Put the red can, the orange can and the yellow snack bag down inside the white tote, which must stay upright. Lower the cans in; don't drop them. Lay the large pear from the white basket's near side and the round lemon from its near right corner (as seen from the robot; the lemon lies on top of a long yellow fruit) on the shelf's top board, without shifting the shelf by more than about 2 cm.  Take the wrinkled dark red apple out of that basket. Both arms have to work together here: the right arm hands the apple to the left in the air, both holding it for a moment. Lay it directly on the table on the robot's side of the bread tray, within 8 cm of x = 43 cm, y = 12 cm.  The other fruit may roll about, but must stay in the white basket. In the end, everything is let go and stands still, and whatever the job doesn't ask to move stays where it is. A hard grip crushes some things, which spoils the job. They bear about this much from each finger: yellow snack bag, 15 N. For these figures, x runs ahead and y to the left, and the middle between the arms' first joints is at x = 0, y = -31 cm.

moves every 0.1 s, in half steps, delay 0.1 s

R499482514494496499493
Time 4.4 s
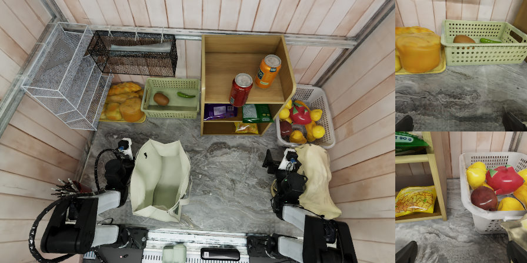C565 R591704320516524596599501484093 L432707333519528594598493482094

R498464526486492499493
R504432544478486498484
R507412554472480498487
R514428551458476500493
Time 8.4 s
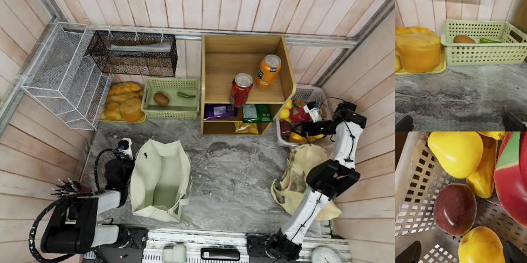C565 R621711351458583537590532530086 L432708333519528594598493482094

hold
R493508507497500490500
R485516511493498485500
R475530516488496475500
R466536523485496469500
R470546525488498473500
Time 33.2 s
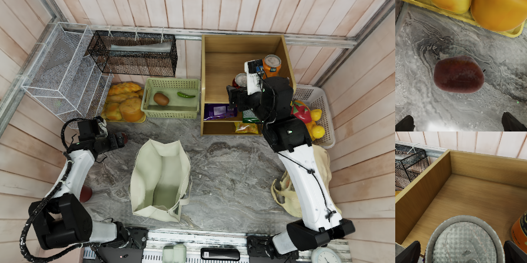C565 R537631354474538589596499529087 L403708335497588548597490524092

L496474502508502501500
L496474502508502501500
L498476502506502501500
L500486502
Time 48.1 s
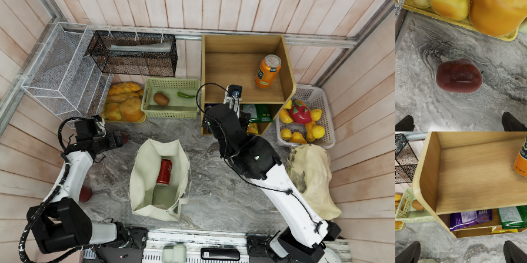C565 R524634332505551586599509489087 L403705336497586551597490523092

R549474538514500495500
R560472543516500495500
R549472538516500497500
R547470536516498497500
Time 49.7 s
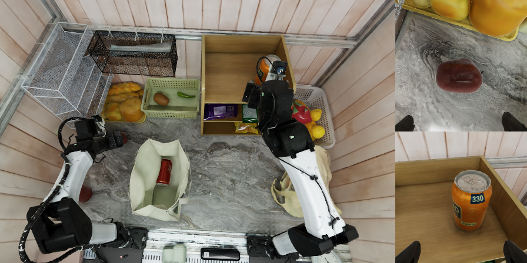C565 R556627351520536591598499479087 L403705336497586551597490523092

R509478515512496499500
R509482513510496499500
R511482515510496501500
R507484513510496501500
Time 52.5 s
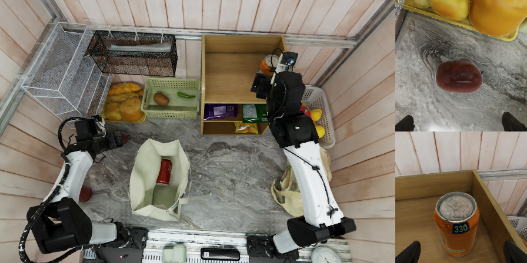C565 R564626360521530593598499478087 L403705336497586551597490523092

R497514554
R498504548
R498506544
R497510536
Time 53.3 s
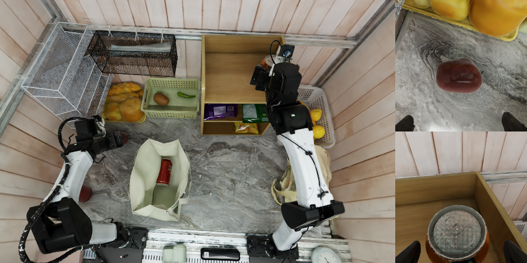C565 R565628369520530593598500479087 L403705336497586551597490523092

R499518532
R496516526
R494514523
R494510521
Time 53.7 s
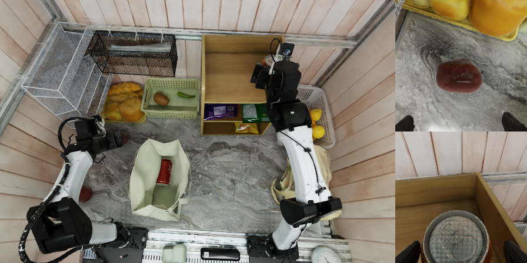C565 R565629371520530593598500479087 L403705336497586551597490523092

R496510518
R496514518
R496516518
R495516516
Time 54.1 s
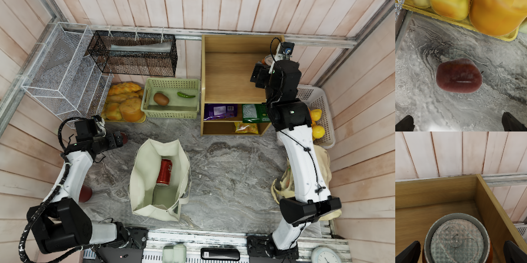C565 R565629372520529594598500479087 L403705336497586551597490523092

R497510510
hold
R500494498
R500494498
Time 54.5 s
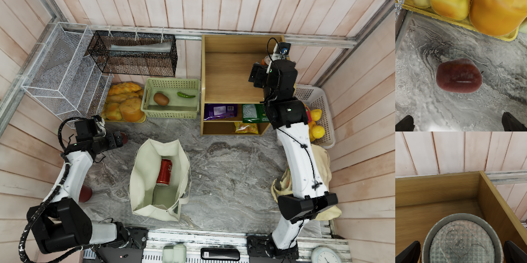C565 R564631374520530593598499480087 L403705336497586551597490523092

hold
hold
hold
R500498498502500500460
R500498498502500500460
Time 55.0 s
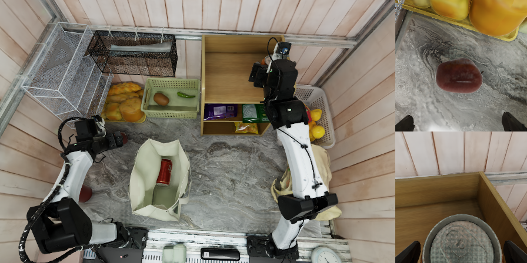C565 R564631374520530593598499480078 L403705336497586551597490523092

R500498498502500500460
R500498498500500500460
R500498498500500500460
R500498498500500500460
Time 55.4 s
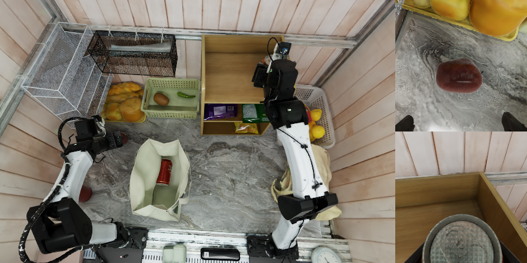C565 R564631374520530593598499480066 L403705336497586551597490523092

R500498498
R498498496
R485488483500498502490
R469478470498496504490
R454470452497494506490
R434460433495492510490
R440460435495492510490
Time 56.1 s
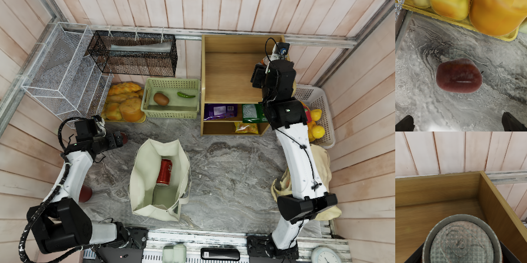C565 R562631372520531593598499479066 L403705336497586551597490523092

R440456429495490512490
R443452425497492514490
R443446417497492516490
R434448411498492518490
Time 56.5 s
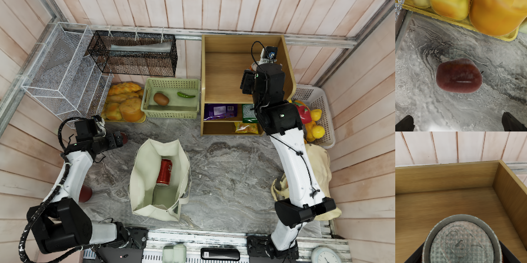C565 R551630365513538592599500486066 L403705336497586551597490523092

R432450411498492518490
R436450413500494520490
R462450431502498518490
R464452433502500518490
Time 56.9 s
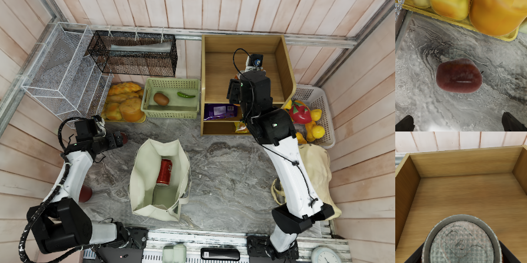C565 R538630355505544589600504493066 L403705336497586551597490523092

R462456431502500518490
R451460424500500518490
R458460435502500518490
R460462435502500518490
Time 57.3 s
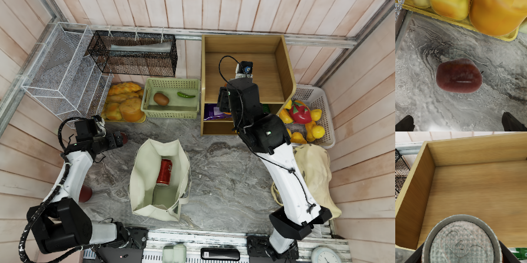C565 R528631347500550587600507496066 L403705336497586551597490523092

R465458441504502520490
R459460437504502522490
R469454446506504520490
R465454445506504520490
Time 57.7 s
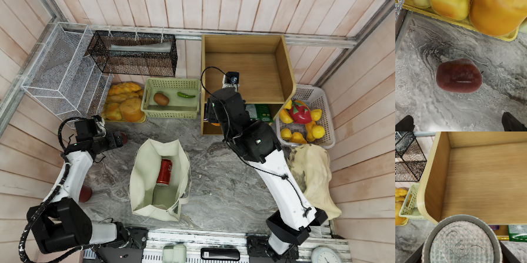C565 R519635339494556583599510500066 L403705336497586551597490523092

R465458445506504522490
R457468443502504520490
R468472455502504518490
R466478455499504516490
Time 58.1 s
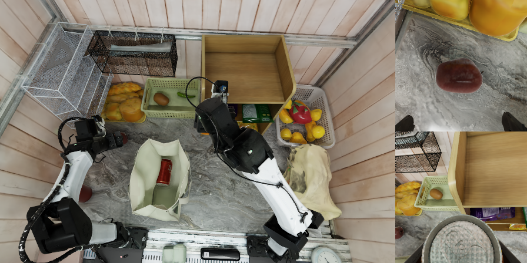C565 R510635330488558580599516503066 L403705336497586551597490523092

R462486457499506516490
R450494454497504516490
R457496464497504514490
R453504466495504514490
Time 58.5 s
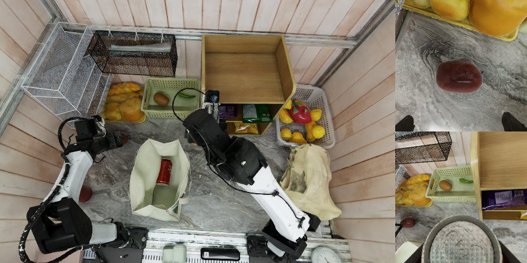C565 R502636322483561578598521505066 L403705336497586551597490523092

R453508466493504515490
R446512458493504515490
R455504466495504512490
R453508466493504513490
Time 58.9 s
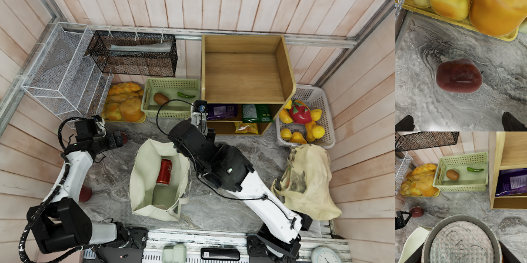C565 R493640315479565573597524506066 L403705336497586551597490523092

R453514466491504513490
R446522458489502513490
R457516464491502511490
R453524462489502509490
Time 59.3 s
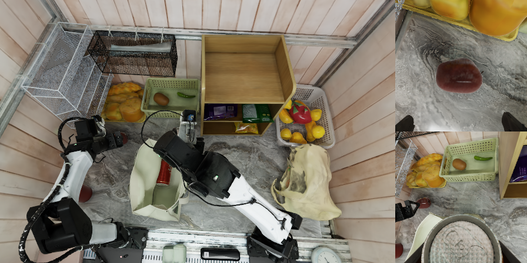C565 R485644309476568569596527506066 L403705336497586551597490523092

R453534464487502507490
R448540460485502507490
R459528465489502507490
R461536467486502505490
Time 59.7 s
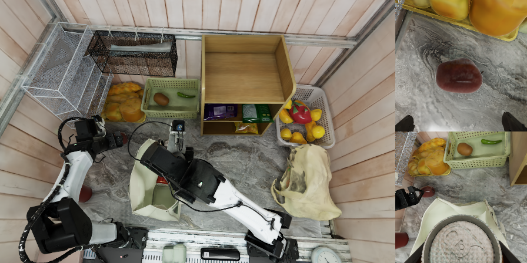C565 R477651303474573563596528506066 L403705336497586551597490523092

R463544469484502503490
R461556465480502500490
R467552469484502499490
R469562470482502496490
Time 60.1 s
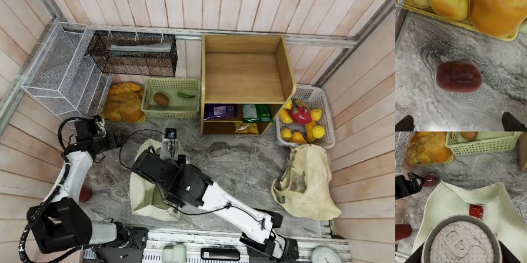C565 R471659298473578557596529505066 L403705336497586551597490523092

R472562474482504496490
R472568478481506494490
R475584484479506490490
R479584488479506488490
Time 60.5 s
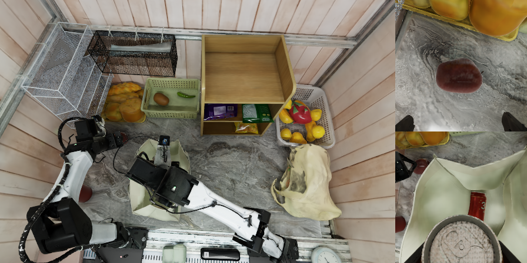C565 R467670295477584549597525503066 L403705336497586551597490523092

R489556493485504491490
R498554500487506491490
R504558506487506489490
R506546505489506491490
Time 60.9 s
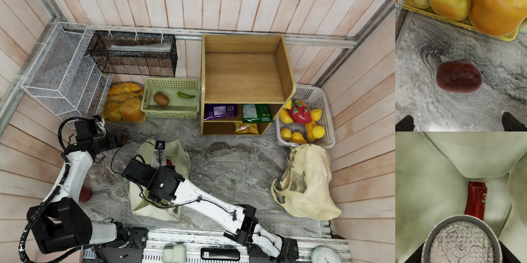C565 R464681294481589542598520501066 L403705336497586551597490523092

R508570505485506487490
R510582503483506487490
R512568501485504489490
R505570486488502495490
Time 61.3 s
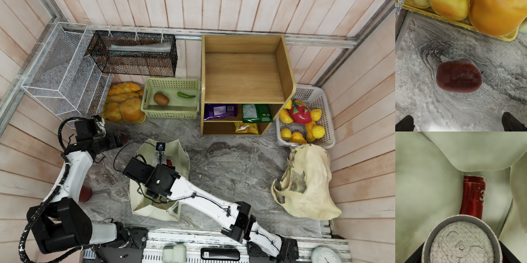C565 R464691294487592536599515499066 L403705336497586551597490523092

R496564474490502503490
R496546472494502504490
R490510475501500514490
R476478480508500523490
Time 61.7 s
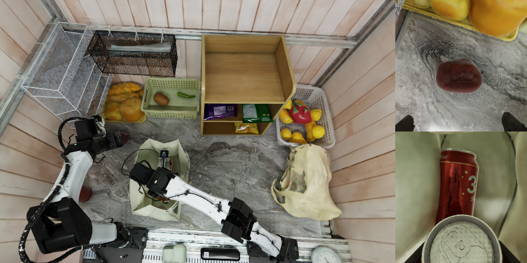C565 R466708290494596528600507498066 L403705336497586551597490523092

R478478482510500523490
R483482483508500519490
R485486487507500515490
R487486493507502513490
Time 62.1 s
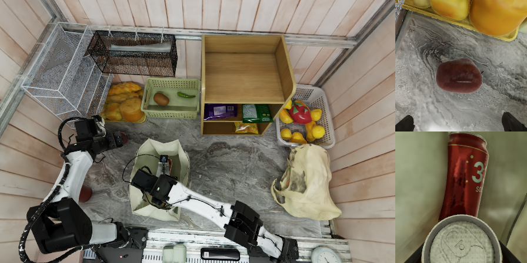C565 R464711287486594530599514500066 L403705336497586551597490523092

R490488497507502511490
R494492499507502511490
R498494498505502510490
R500498498505502508490
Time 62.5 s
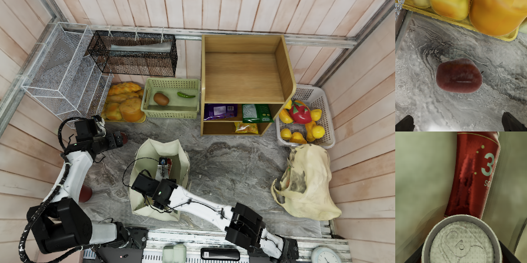C565 R462712286481593532598519502066 L403705336497586551597490523092

R500496500504502506490
R502494502
R506490501
R506484503
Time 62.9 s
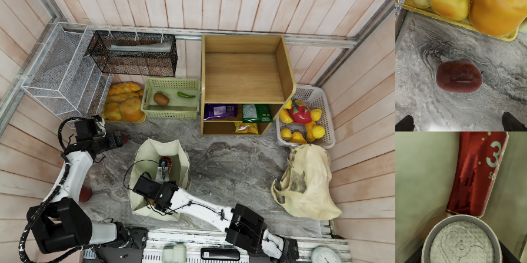C565 R461714285479592533598521503066 L403705336497586551597490523092

R506482503
R506482503
R506482503
R506482503
R506484501
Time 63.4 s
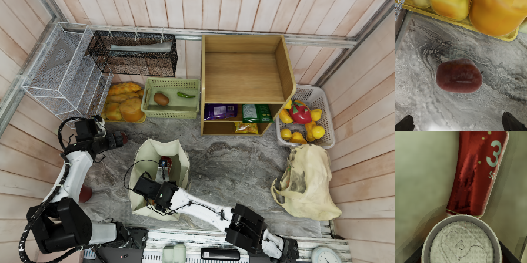C565 R461714285479592533598521503066 L403705336497586551597490523092

R506486501
R504492500
hold
R502504500
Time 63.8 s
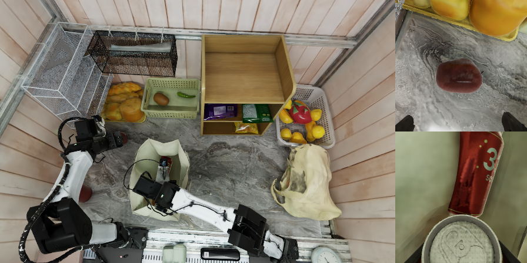C565 R462712285478591534597522502066 L403705336497586551597490523092

R500504500
R500504500
hold
R498504500
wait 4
R500504500500500500514
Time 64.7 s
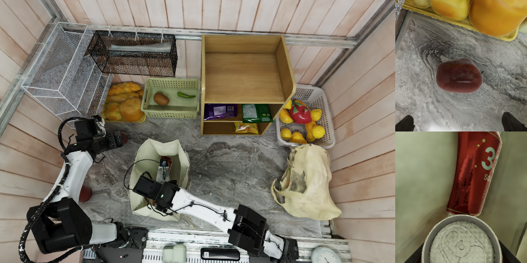C565 R462712285479592534598522502066 L403705336497586551597490523092

R498502500500500500509
R500504500500500500508
R502504500
R502506498
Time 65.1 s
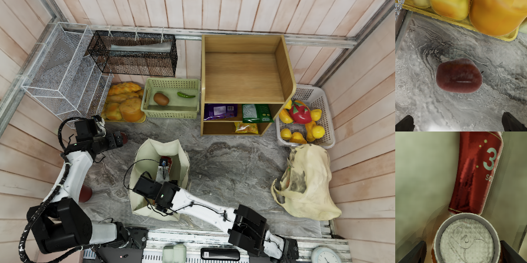C565 R462711286478591535597522502075 L403705336497586551597490523092

R502506498
R502506498
R510480525499502492500
R519454553501506486500
R524422568504506482500
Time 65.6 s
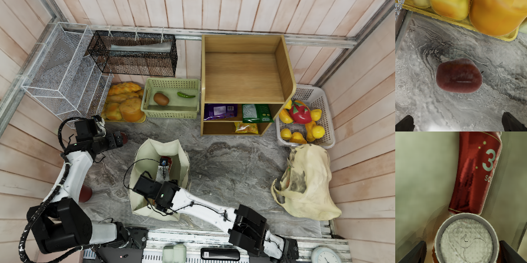C565 R462708287478591535597523501075 L403705336497586551597490523092

R532424568508506473500
R541444531505500467500
R540454503505496467500
R541452483506494475500
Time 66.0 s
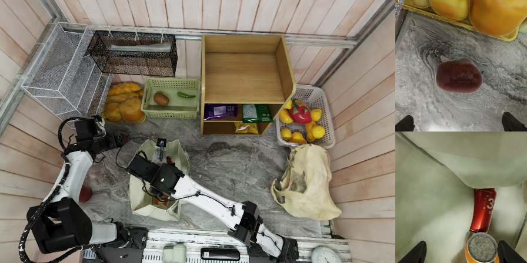C565 R461686299477586545596527498075 L403705336497586551597490523092

R534440475511494485500
R538430477513498493500
R544402480518504502500
R570376496521516512510
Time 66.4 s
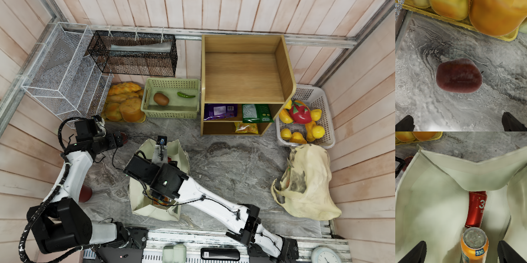C565 R465675298480585549597524499075 L403705336497586551597490523092

R589366511522526518510
R598400520517530513506
R597444526508530505500
R591482532502532498500
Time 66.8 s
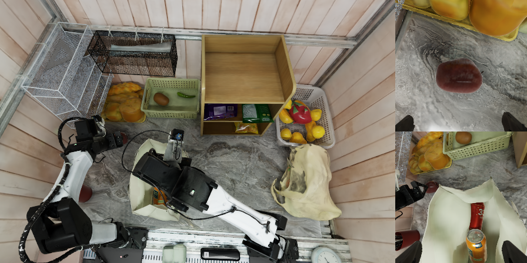C565 R477652298474575561593537494084 L403705336497586551597490523092

R558506525499522494500
R560508521498522494500
R570504520498522496500
R587494527498528498500
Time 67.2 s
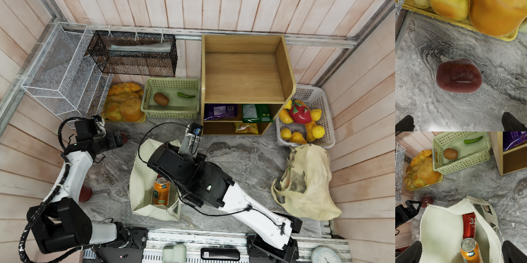C565 R487649302481574565591538483084 L403705336497586551597490523092

R572494522500522498500
R570496520500522498500
R572510520496522494500
R583512527496526496500
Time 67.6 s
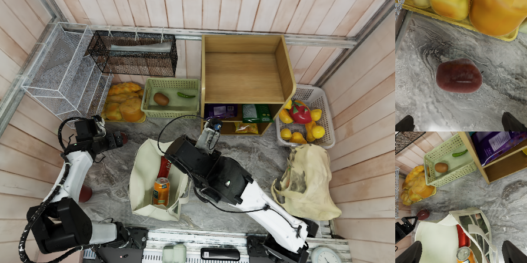C565 R499646306487573568587541472084 L403705336497586551597490523092

R566512523496522494500
R568512518496522494500
R570514520494522497500
R584518523494524495500
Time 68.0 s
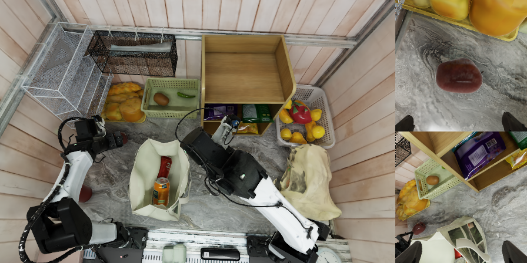C565 R510645310495573569582542462084 L403705336497586551597490523092

R570518518494520495500
R566518517494518495500
R568522518492520495500
R580526521490522495500
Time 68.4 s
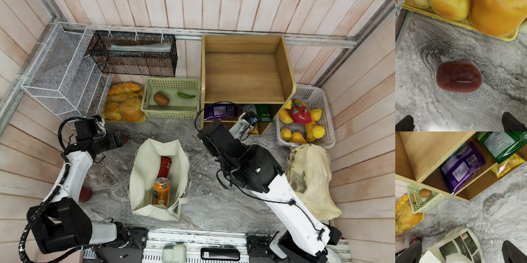C565 R522644313502573568577542452084 L403705336497586551597490523092

R564524517492518495500
R561526513490516497500
R563528515490516497500
R576530520488520497500
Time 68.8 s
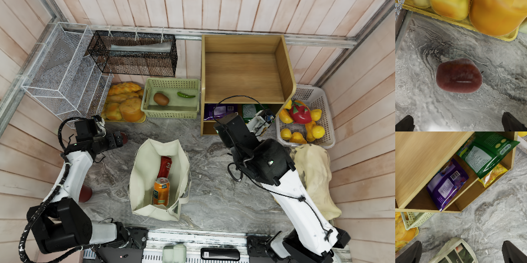C565 R534645317511574566571541442084 L403705336497586551597490523092

R557528515490516499500
R553528514490514499500
R557532515488514499500
R570532520488516501500
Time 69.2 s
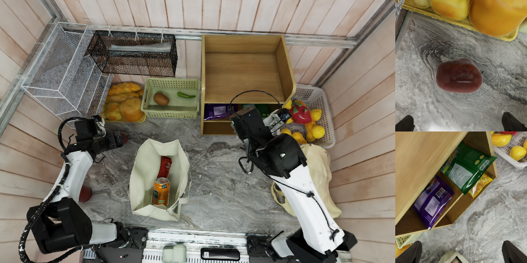C565 R546647320519575563563539434084 L403705336497586551597490523092

R554530518490512501500
R550532516490510501500
R552532520490510499500
R566534524490514499500
